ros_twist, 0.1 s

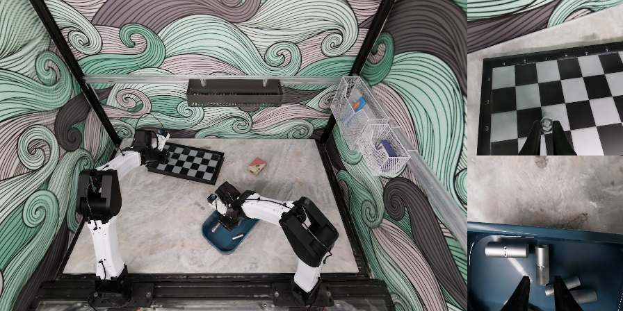R 257 -44 44, 17 26 -95, 81 -59 -2, 27. L 565 249 102, 64 -26 -73, -38 -93 0, 13. Camera -131 -64 909, 65 -1 -76, 0 -100 1

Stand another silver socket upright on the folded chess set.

right_twist: {linear: {x: -0.001, y: -0.003, z: 0.001}, angular: {x: 0.00, y: 0.00, z: 0.00}}
right_gripper: {position: 0.028}
left_twist: {linear: {x: -0.001, y: 0.001, z: -0.003}, angular: {x: 0.00, y: 0.00, z: 0.00}}
left_gripper: {position: 0.000}
